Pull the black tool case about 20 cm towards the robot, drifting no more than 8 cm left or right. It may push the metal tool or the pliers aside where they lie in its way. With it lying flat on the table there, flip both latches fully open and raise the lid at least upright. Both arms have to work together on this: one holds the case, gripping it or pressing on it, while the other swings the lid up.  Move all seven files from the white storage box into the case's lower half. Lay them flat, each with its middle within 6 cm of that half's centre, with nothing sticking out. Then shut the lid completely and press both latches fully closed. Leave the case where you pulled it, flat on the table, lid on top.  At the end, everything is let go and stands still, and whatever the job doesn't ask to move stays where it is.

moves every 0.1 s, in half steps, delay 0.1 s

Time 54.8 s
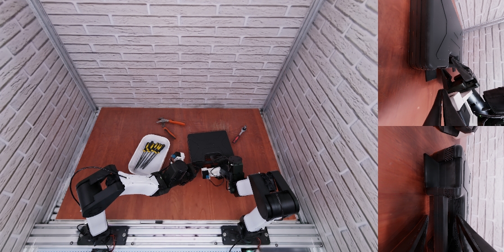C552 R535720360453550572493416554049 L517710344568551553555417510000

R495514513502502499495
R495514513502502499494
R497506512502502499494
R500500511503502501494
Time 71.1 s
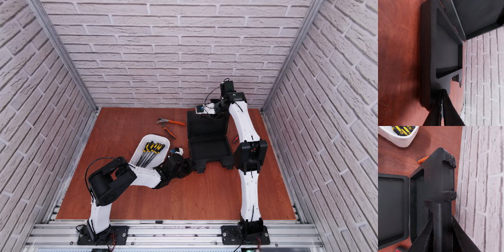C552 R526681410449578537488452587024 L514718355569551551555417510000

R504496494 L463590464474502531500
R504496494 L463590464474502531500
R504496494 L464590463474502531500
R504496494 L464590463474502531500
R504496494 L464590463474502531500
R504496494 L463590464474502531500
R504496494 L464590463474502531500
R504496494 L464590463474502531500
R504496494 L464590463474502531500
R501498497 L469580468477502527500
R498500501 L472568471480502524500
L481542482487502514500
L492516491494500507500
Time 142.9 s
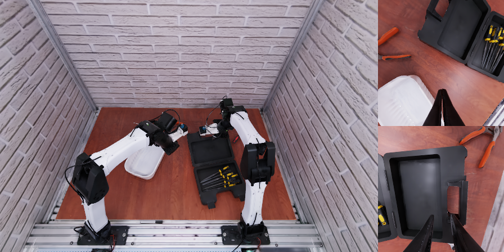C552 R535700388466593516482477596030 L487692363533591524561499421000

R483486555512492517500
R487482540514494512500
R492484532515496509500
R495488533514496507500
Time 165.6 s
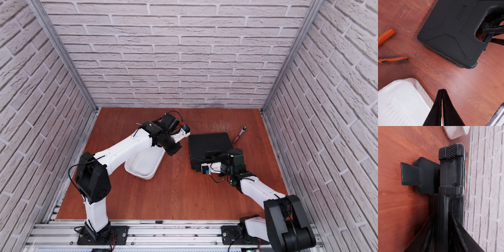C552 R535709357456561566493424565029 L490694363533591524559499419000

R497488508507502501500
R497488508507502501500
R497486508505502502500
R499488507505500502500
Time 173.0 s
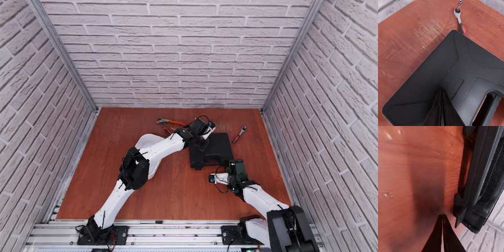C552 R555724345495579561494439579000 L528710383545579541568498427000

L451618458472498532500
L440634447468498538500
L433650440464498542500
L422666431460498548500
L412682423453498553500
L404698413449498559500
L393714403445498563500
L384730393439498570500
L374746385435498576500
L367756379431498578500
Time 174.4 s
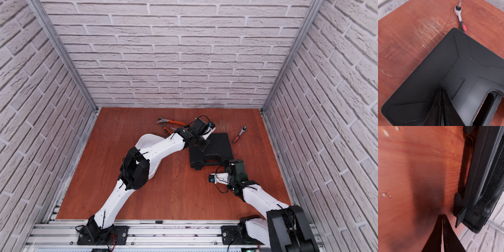C552 R555724345496579561494439579000 L528710383545580540568498427000

L364758376431500578500
L364758376431500578500
L364758376431498578500
L364758376431498578500
L364758376431500578500
R496500511 L364758376431500578500
R494500522 L364758376431498578500
R492490532503502501500 L364758376431498578500
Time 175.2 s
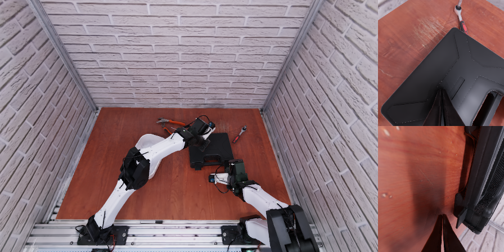C552 R555725344496580559494440580000 L528710383545580540568498427000

R489472546510502502500 L364760376431500578500
R488458549517502504500 L364758376431500578500
R489452546519500505500 L364758376431498578500
R490448543521500504500 L364758376431498578500
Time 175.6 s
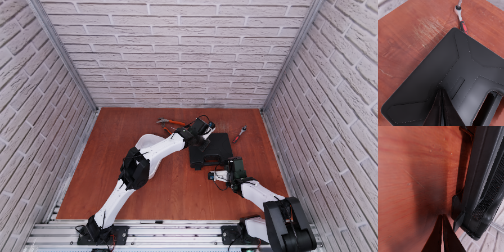C552 R555724348497580560495440580000 L528710383545580540568498427000

R489444544523500503500 L364760376431498578500
R491436539521500504500 L364758376431498578500
R489422540521500504500 L364760376431498578500
R489412546521500504500 L364758376431500578500
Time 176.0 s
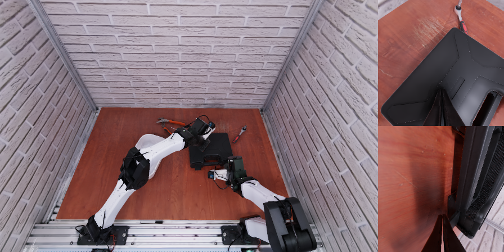C552 R555723349497579562496438579000 L528710383545580540568498427000

R489406555524500505500 L364758376431500578500
R489412566524500505500 L364758376431498578500
R488414573524500505500 L364758376431498578500
R490420572526500504500 L364758376431500578500
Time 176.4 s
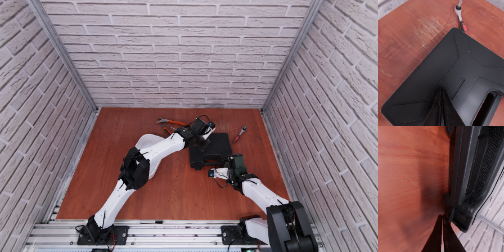C552 R555720349497581559495441580000 L528710383545580540568498427000

R489428566526498504500 L364758376431500578500
R491444550523500503500 L364758376431500578500
R493448544523500503500 L365758375431498578500
R493448544523500503500 L365758375431498578500
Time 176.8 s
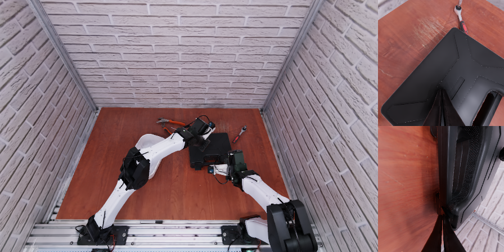C552 R554717352497579561496439579000 L528710383545580540568498427000

R493448544523498503500 L364758376431500578500
R491448545521498504500 L364758376431500578500
R493452540521498504500 L364758376431500578500
R495460535519500503500 L365758375431498578500
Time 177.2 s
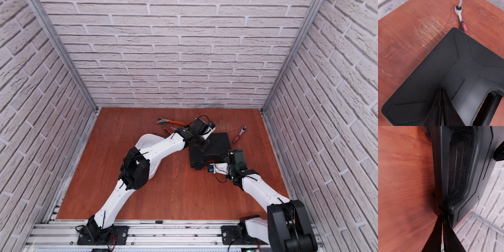C552 R554715354497578562496438578000 L528710383544580540568499427000

R496466530517500504500 L365758373431500578500
R495468528516500502500 L365758373431500578500
R494472527516498502500 L364758372429500579500
R495474524514498503500 L366760371429500577500
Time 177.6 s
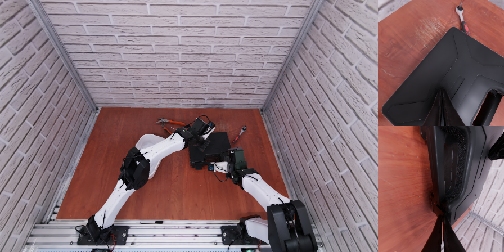C552 R554714355497577563496437577000 L528710383544580541569500428000

R494474522514498503500 L366758371429500577500
R494474522514498503500 L366758371429500577500
R496480511510498502500 L366758371429500577500
R497484499505496502500 L366758371429500577500
R498494479498496501500 L366758371429500577500
R497504458491494500500 L366758371429500577500
R476524440489494500500 L366758371429500577500
R457564412481494497500 L366758371429500577500
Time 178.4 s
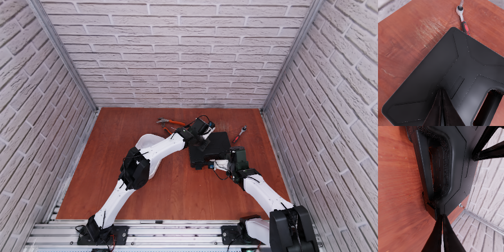C552 R553707357495572570496430572000 L528710383544580541569500428000

R436594401476496495500 L366758371429500577500
R431606401475504493500 L366758371429500577500
R429594422480510494500 L366758371429500577500
R427588438483516492500 L366758371429500577500
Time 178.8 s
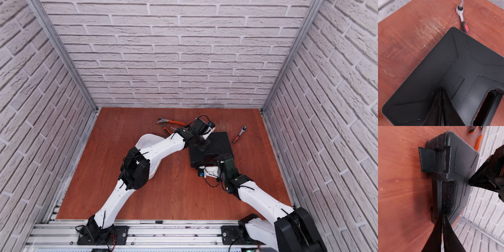C552 R537710350487570571491428569000 L528710383544580541569500428000

R438582446487518490500 L366758371429500577500
R444570457491518489500 L366758371429500577500
R467552473494518492500 L366758371429500577500
R487548480493518490500 L366758371429500577500
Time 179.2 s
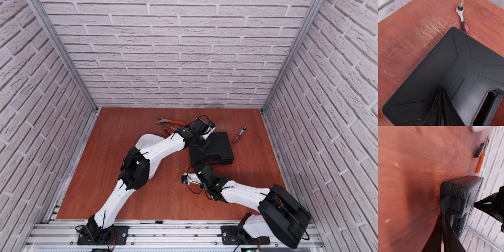C552 R519717345486570570492429569000 L528710383544580541569500428000

R506552480490516487500 L366758371429500577500
R513558475486512482500 L366758371429500577500
R523558473484508483500 L366758371429500577500
R529558470482504484500 L366758371429500577500
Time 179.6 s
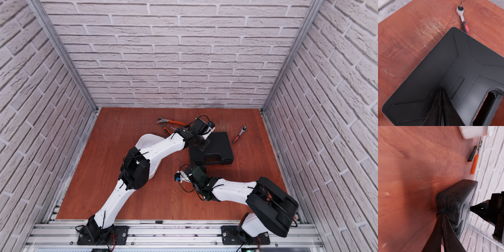C552 R513716348489566574498425566000 L527710384543580542569500428000

R533560466479502483500 L367758368429502577500
R532560464479500483500 L367758368429502577500
R532560464479500483500 L367758368429500577500
R532560464479500483500 L367758368429500577500
R532560464479500483500 L367760368429502577500
R532560464479500483500 L367758368429502577500
R529562472479500483500 L367758368429502577500
R527566482481500482500 L367758368429500577500
R522554486485500485500 L367758368429500577500
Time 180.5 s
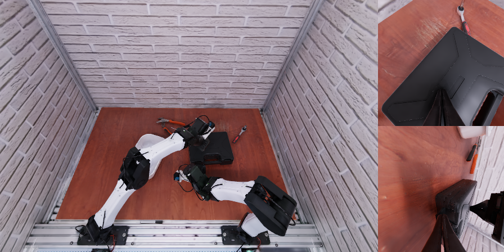C552 R513716348490565575499425566000 L527710384543580542569500428000

R521544489488502488500 L367758368429502577500
R526532484488502488500 L368758367429502577500
R524520485493502488500 L368758365429502577500
R527514482490502487500 L368758365429502577500
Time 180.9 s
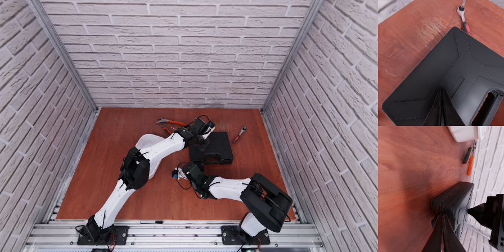C552 R510715351488563577502423564000 L527710384543580542570500428000

R534508477489502485500 L368758365429502577500
R539504479488502483500 L368760365429502577500
R544504481485504480500 L368760365429502577500
R548524486481502476500 L368758365429502577500
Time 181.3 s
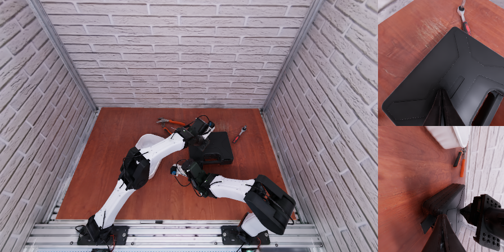C552 R508709353486559579506421560000 L527710384543580542570500428000

R551542487477502471500 L368758365429502577500
R550556479477500471500 L368758367429502577500
R543562468475498472500 L367760368429502577500
R538566462475496474500 L368758365429502577500
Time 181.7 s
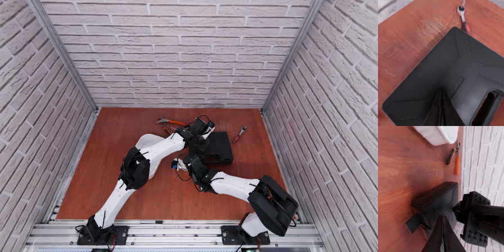C552 R510705357488558580508420559000 L527710384543580542570500428000

R537564460475496474500 L368758365429502577500
R535564461476496475500 L368758365429502577500
R535564461476496475500 L368758367429502577500
R534560463477498477500 L368760365429502577500
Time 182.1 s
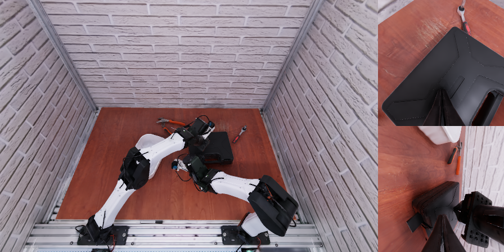C552 R510706357489560579506421560000 L527710384543580542570500428000

R533554466480498480500 L368758365429502577500
R527546473484500483500 L368758365429502577500
R520532480488500488500 L368758365429502577500
R511516491492500492500 L368760365429502577500
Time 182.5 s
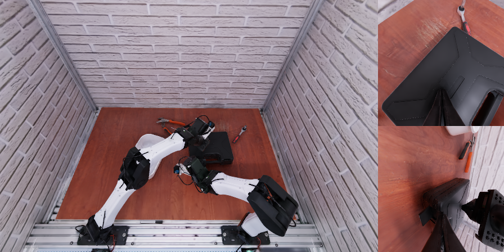C552 R514711353493566575500425566000 L527710384543580542570500428000

R505506496 L368760365429502577500
L368758365429502577500
L368758365429502577500
R497496503 L368758365429502577500
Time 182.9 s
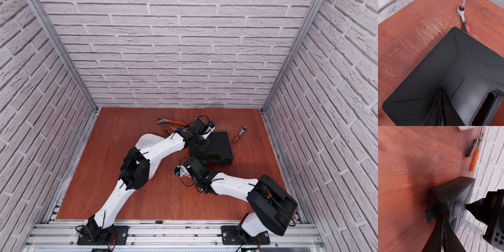C552 R515713352494568573497427568000 L527710384543580542570500428000

R497496503 L368760365429502577500
R497496503 L368760365429502577500
R497496503 L368758365429502577500
R497496503 L368758365429502577500
R497496503 L368758365429502577500
R497496503 L368758365429502577500
R497496503 L368758365429502577500
R497494503 L368760365429502577500
R497494503 L368758365429502577500
R497494503 L368758367429502577500
R496496502 L368760365429502577500
R498496501 L368758365429502577500
L368758365429502577500
L368760365429502577500
R502498488497500499500 L368760365429502577500
R502496475495498498500 L368760365429502577500
R507502460491498495500 L368758365429502577500
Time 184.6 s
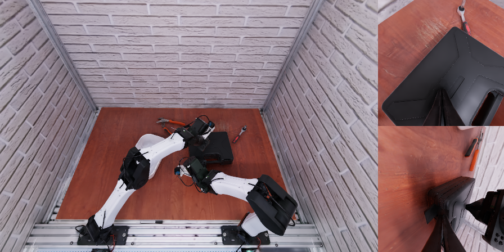C552 R515713352495569573497427569000 L527710384543580542570500428000

R508504448489498494500 L368758365429502577500
R509516455489498496500 L368758367429502577500
R513532464492502497500 L368758365429502577500
R514542472495504498500 L368758365429502577500
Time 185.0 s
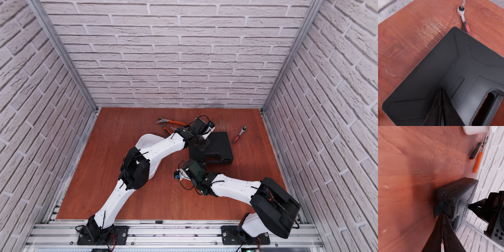C552 R514713347494571570494430571000 L527710384543580542570500428000

R512548473 L368758365429502577500
R509536481 L368758365429502577500
R508524488 L368758365429502577500
R506512493 L368758365429502577500
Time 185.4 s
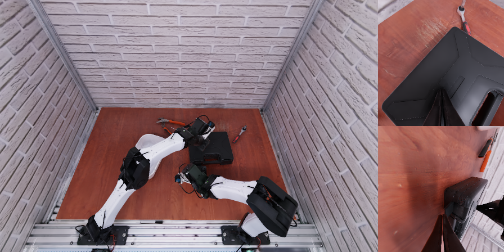C552 R515718345495573568494432573000 L527710384543580542570500428000

R506510493 L368760365429502577500
R509512490 L368758365429502577500
R509512490 L368758367429502577500
R509512492 L368758367429502577500
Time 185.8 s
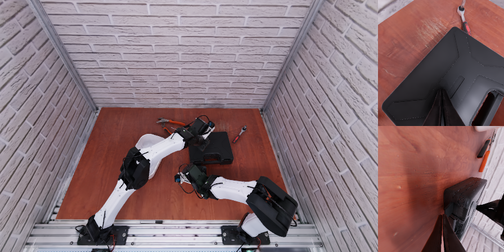C552 R515718344495573568495431573000 L527710384543580542570500428000

R507506495 L368758365429502577500
R506504498 L368758365429502577500
L368758365429502577500
L368760365429502577500
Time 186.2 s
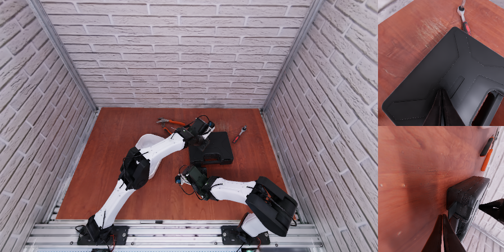C552 R516720344496573568495432573000 L527710384543580542570500428000

L368758365429502577500
L368760365429502577500
L368760365429502577500
R501510502 L361768360424502581500
R501520506 L351776353421502584500
R502528514 L344784345418502588500
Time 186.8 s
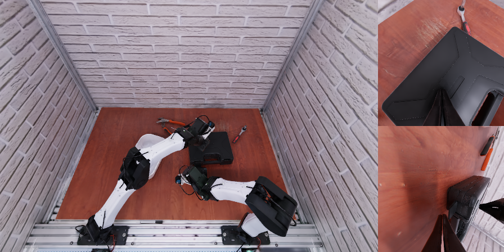C552 R516720344496573569495431573000 L527710384543580542570500428000

R501526523 L336792338415502591500
R497510534503498503500 L338792337414502589500
R493494538504498505500 L338792337414502589500
R486478534508496508500 L336792338414502589500
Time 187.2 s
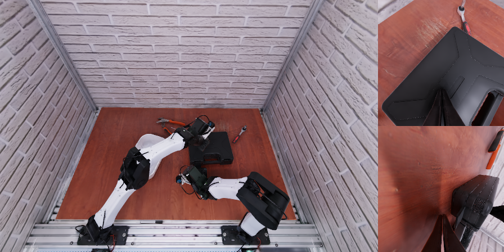C552 R517725346498573569495431573000 L527710384543580542570500428000

R479466531510496509500 L336792338414502589500
R474456531513496510500 L338792337414502589500
R475448533514498512500 L338792337414502589500
R480440528513500510500 L338792337414502589500
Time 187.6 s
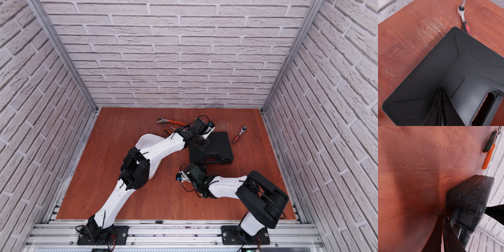C552 R517723348497571571496429571000 L527710384543580542570500428000

R480430528513500510500 L336792338414502589500
R481420532514500512500 L336792338414502589500
R481412541516500513500 L338792337414502589500
R482418549514500512500 L338792337414502589500
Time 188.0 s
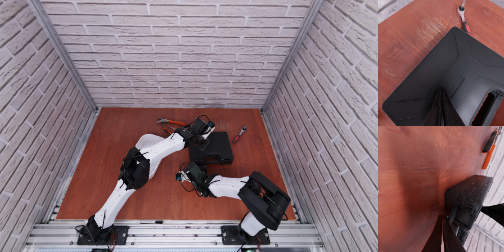C552 R517721348498572570495430572000 L527710384543580542570500428000

R485430557511502510500 L338792337414502589500
R485438552511502510500 L336792338414502589500
R487448540513500510500 L336792338414502589500
R486454534513500510500 L338792337414502589500
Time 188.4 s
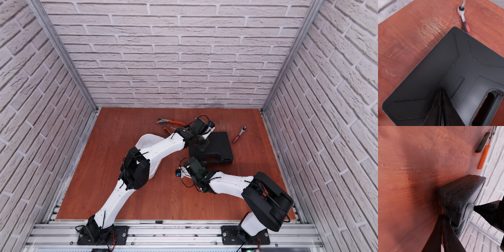C552 R517718351498572569496431572000 L527710384543580542570500428000

R486454534513500510500 L338792337414502589500
R486454534513502510500 L338792337414502589500
R486454534513502510500 L338792337414502589500
R486454532516502511500 L338792337414502589500
